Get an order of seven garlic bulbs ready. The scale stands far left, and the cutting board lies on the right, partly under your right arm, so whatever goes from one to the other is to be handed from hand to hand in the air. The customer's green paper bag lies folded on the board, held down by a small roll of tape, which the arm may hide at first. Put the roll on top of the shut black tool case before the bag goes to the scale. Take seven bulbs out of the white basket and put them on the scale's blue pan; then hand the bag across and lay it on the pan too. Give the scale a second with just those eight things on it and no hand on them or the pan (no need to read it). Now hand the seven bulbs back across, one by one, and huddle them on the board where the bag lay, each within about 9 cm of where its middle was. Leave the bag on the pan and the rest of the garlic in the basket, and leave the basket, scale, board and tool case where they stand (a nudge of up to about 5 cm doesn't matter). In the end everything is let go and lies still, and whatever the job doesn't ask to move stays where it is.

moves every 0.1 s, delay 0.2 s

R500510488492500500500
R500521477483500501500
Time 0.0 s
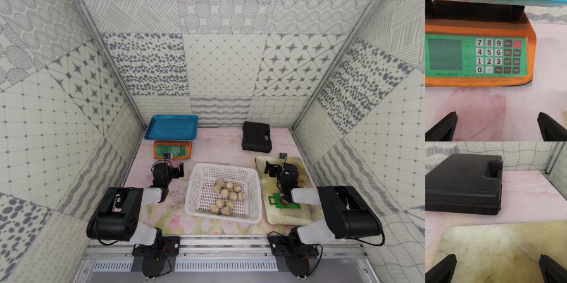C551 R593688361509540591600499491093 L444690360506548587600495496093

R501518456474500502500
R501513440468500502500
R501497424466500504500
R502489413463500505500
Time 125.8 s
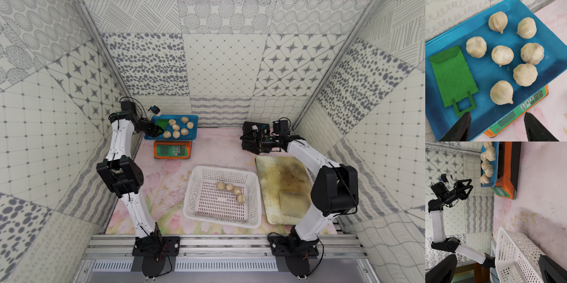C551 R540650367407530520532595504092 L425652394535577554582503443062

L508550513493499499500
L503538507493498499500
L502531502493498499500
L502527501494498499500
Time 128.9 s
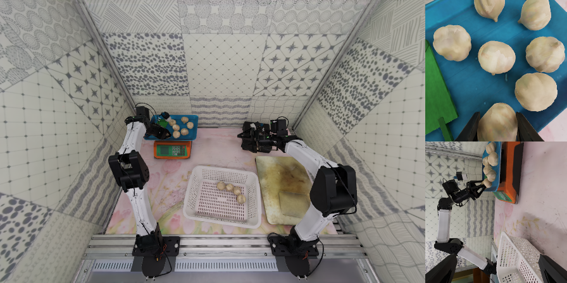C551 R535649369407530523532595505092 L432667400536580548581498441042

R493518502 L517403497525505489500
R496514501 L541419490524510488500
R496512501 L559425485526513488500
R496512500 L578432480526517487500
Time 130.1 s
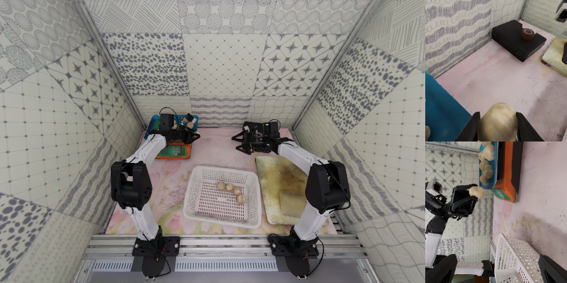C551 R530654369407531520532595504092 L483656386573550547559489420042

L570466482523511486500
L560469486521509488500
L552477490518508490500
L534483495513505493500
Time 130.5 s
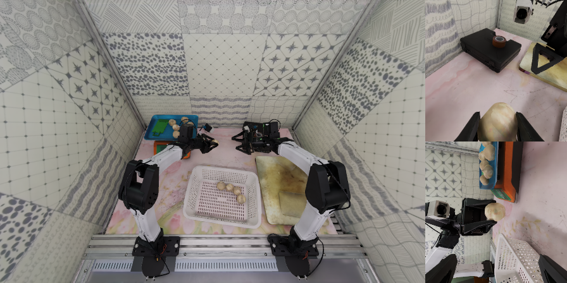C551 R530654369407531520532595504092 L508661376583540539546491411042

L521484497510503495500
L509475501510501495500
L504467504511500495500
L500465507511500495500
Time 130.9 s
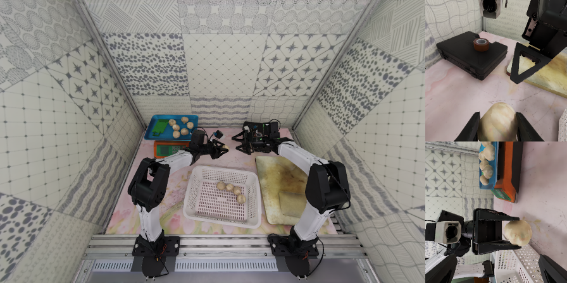C551 R530654369407531520532595504092 L520666372587537534539492408042

L500466506511500495500
L500467505510500495500
L500467505510500495500
L500470504509500496500
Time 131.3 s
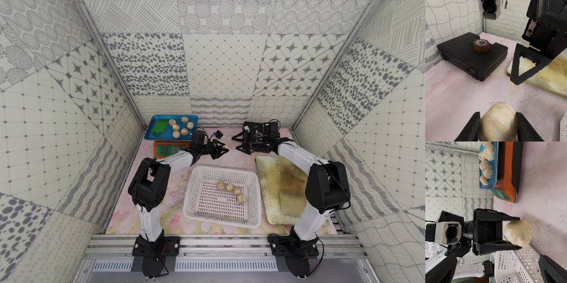C551 R530654369407531520532595504092 L521666372587536534539492408042

L500473502508501497500
L500475501506501497500
L500478500505501498500
L501482500504501498500
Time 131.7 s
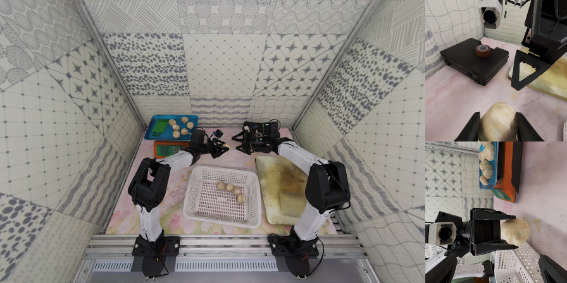C551 R530654369407531520532595504092 L521664373588532536539496408042

L501489500503501499500
L501497499
L500503499
L500504499
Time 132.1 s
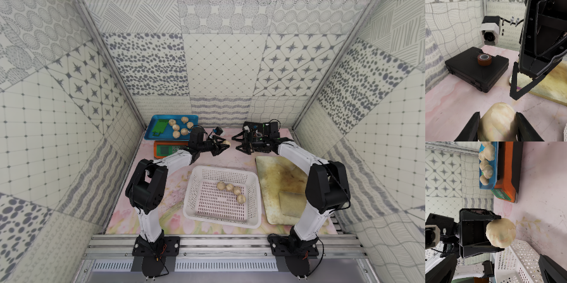C551 R530654369407531520532595504092 L521658373588529537539499408042

L500504499
L500504500
L500504500
L500504500
L500504500
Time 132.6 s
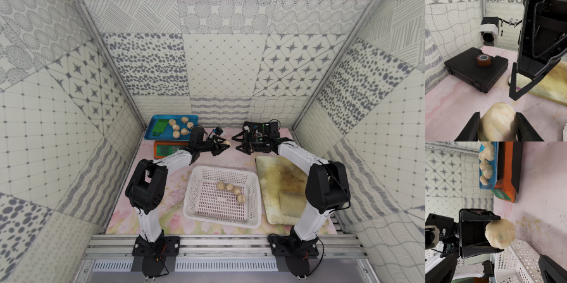C551 R530654369407531520532595504092 L521658373589528537538499408042

L500504500
L500503500
R494501504500502500500 L500503500
R488502509501503501500 L500503500
R476508512501503501500 L500503500
R465515512 L500503500
R466521510499501500500 L500502500
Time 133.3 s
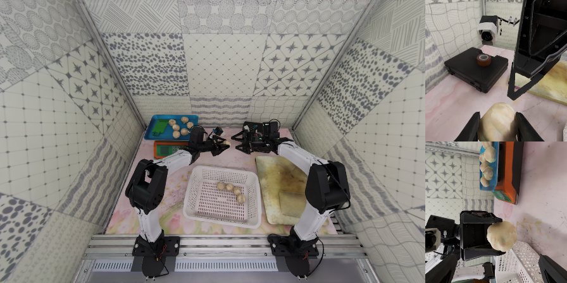C551 R528653370407530522532595505092 L521658373589529537538499408042

R471521508498500499500 L500502500
R484513507499501499495 L500502500
R491505507501501500495
R494500507502501500490
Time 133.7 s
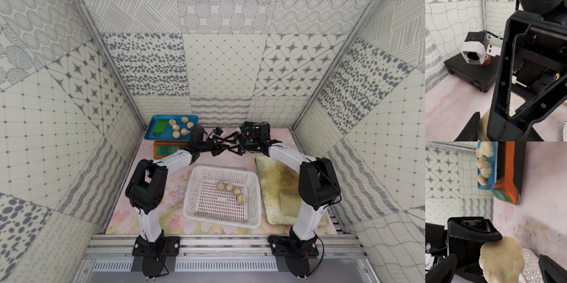C551 R519658370407530520532595504092 L521658373589529536538499408042

R495500507502501500490
R495501506501501500490
R496502505501500500490
R495502505501500500490
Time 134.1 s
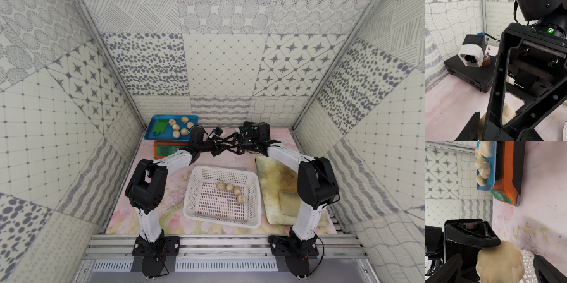C551 R518659371407531520532595504079 L521658373589529536538499408042

R495502505501500500490
R496502503501500500490
R498502502500500500490
R499500501500500500490
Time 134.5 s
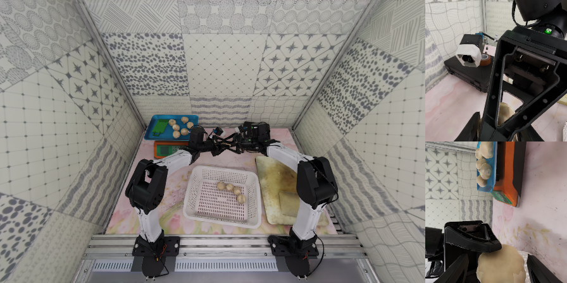C551 R517659372407531520532595504065 L521658373589529536538499408042

R500500501500501500490
R501500501500501500490
R501500500500500500490
R500500499500500500490
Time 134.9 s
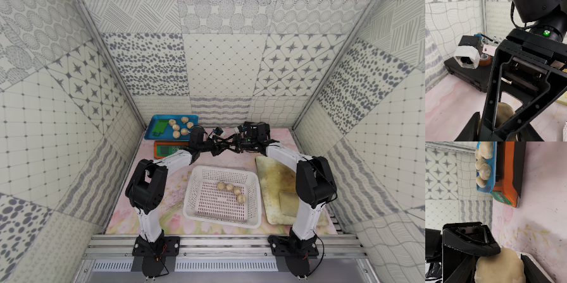C551 R517659372407531521532594504052 L521658373589529536538499408042

R500499498500499501490 L500502500
R500499498500499501490 L500502500
R500499498500499501495 L500502500
R500499498500499501495 L500502500
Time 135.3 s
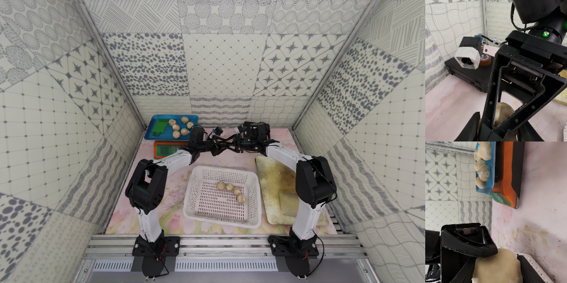C551 R517660373407531521533594504044 L521658373589529537538499408042

R500499498500499501495 L500502500
R500499498500499501505 L499502500499500500534
L498501500499500500534
R506501494500498499500 L494500496498501501521
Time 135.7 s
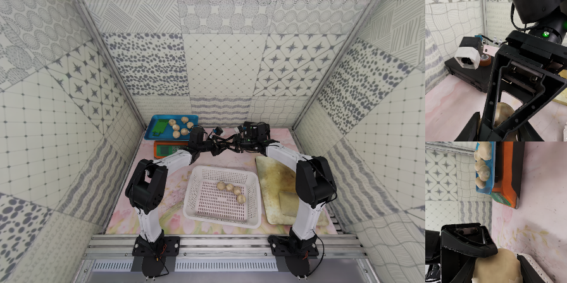C551 R517660373407531521533594504044 L521658373589529537538499408048

R513504490499497498500 L491499491498502501500
R530507481499497492500 L476495486496501503500
R546507473499497487500 L462490481495501504500
R564504458499498477500 L445484487491496508500
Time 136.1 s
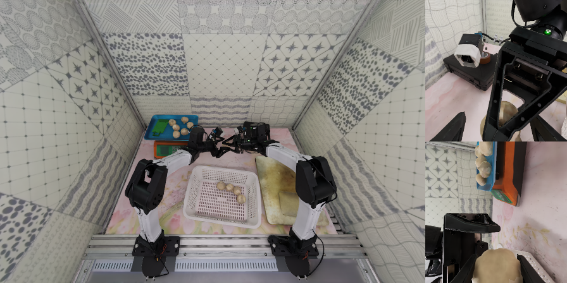C551 R517660371407530519532595505044 L521659373588530536538498408074

R572501443500497468500 L436479495489491512500
R575502434499497462500 L429480507487487515500
R577507429497498458500 L426481515485484518500
R580513429495499457500 L422486518485482519500
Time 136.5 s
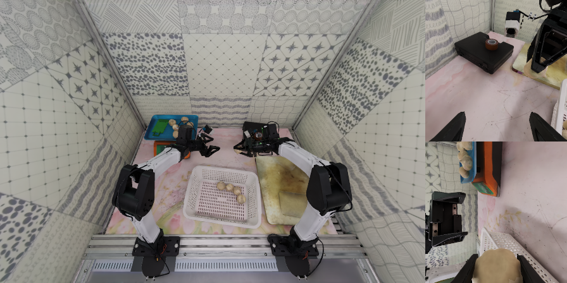C551 R532662365413545519546589504044 L506657372584539538544493410074

R582516429493500456500 L420492518484481520500
R582515429493500456500 L420508515482481520500
R582512429493500456500 L419521514480481520500
R581510431495500457500 L420527510480481519500
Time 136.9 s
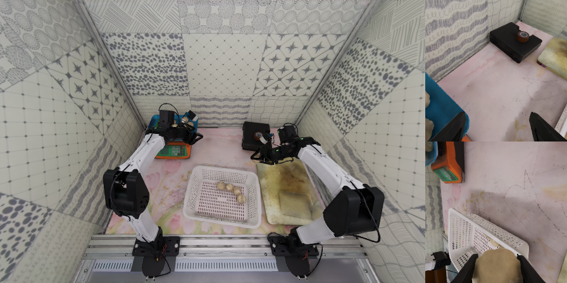C551 R554660348434572522575566506044 L482646382569553549561494421074

R580507434496500458500 L422524509481481518500
R573514438497499463500 L434517508485484515496
R565522443498499469500 L444511508489487512500
R550533449496499479500 L463508505493491508500
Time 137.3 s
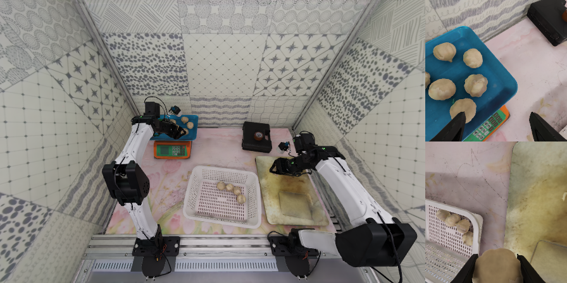C551 R578661330470592525595530504044 L453649391544572553579496439074

R537537457496500487500 L475504504496495505500
R523531469496501493500 L488503501497497503500
R515523476496502496500 L494501500
R509510485497501497500 L496502497
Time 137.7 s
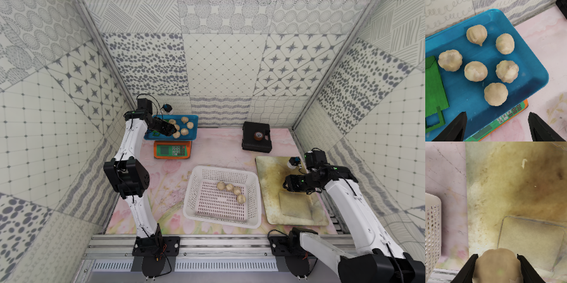C551 R592671315487596524599513501044 L442651395534578553585499447072

R507504489497500497500 L497502497
R505501491498500497500 L497502498
R505501490497500497500 L497501499
R504501489497500497500 L498500499
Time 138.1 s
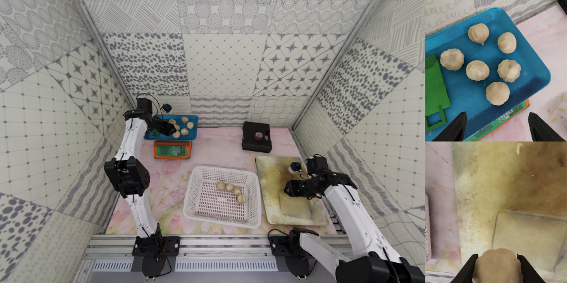C551 R594675313488597523599512499044 L441651395533579552585499448072

R504501489496500498500
R504501489496500498500
R503501491496500499500
R501501494
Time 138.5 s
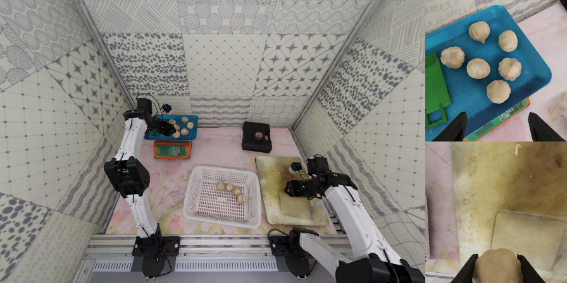C551 R594675312489597523599511499044 L440651394532579552585499448072

R500500497
hold
hold
hold
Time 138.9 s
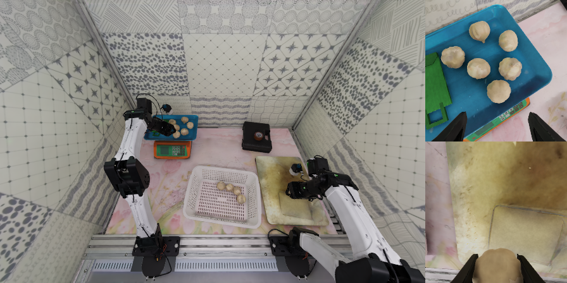C551 R595675310490597520599510499044 L440651394532579552585499448072

hold
R501504507504500499500 L500503506503501500500
R502510513506500499500 L500506512506501501500
R503527514507500499500 L503523514506500501500
R503540514506500499500 L505538512505500500500
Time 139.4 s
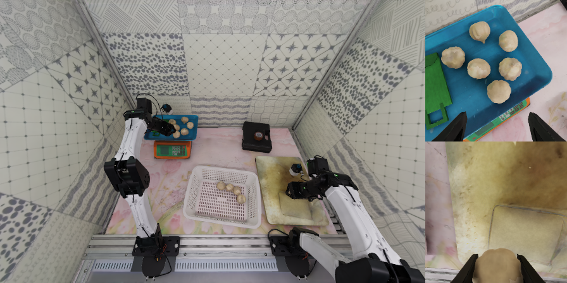C551 R595676310490597521599510499044 L440651395532579552585500448072

R501543509504500499500 L510541513503500500500
R501538508504500499500 L513529517504499500500
R501528507503500499500 L515514521506500500500
R501522505501500500500 L516518517502500499500
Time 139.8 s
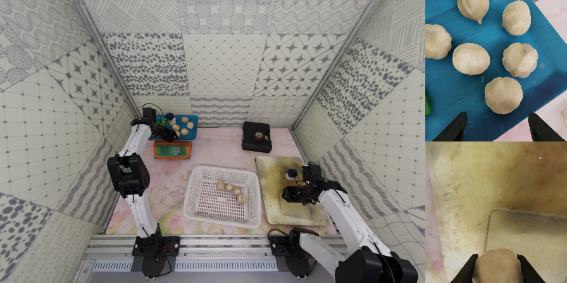C551 R595688310490597521599510499044 L440667396532581550585498448072

R501514504 L511520509
R500509502500500500500 L507516505
R499506501500500500514 L505508503499499499495
R499505502500500500513 L505505503500500499495
